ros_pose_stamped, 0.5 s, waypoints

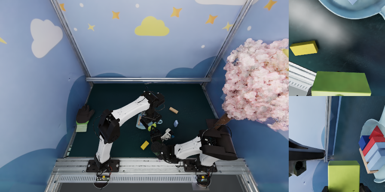R 198 -9 125, 95 24 -19, -17 -12 -98, 28. L 211 -1 154, -18 -12 -98, 57 -82 -1, 80. Camera -135 56 869, 64 -1 -77, 0 -100 1
right_pose: {position: {x: 0.1977, y: -0.0094, z: 0.1254}, orientation: {x: -0.628, y: 0.450, z: -0.408, w: 0.487}}
right_gripper: {position: 0.0283}
left_pose: {position: {x: 0.2107, y: -0.0007, z: 0.1543}, orientation: {x: 0.949, y: 0.296, z: -0.103, w: 0.028}}
left_gripper: {position: 0.0796}

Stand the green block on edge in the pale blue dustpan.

right_pose: {position: {x: 0.1975, y: -0.0091, z: 0.1248}, orientation: {x: -0.629, y: 0.449, z: -0.407, w: 0.487}}
right_gripper: {position: 0.0182}
left_pose: {position: {x: 0.2116, y: -0.0045, z: 0.1438}, orientation: {x: 0.949, y: 0.299, z: -0.093, w: 0.031}}
left_gripper: {position: 0.0788}
